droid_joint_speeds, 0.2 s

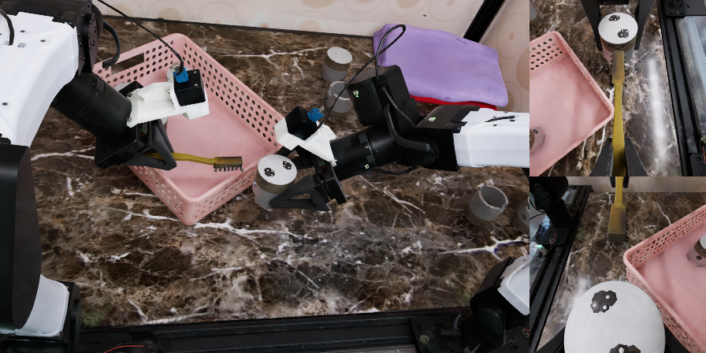R joints 41 81 45 -10 -39 -33, 195 9 137, -1 83 -55, 100 1 -1, 55. L joints -7 70 61 -73 43 79, 193 165 189, 1 -68 -73, -100 -1 0, 10. Camera -251 195 703, 61 -23 -76, -13 -97 19

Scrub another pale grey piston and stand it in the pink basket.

[0.00, -0.01, 0.01, 0.01, -0.04, 0.03, 0.84, 0.00, 0.00, 0.00, 0.00, 0.00, 0.00, 1.00]
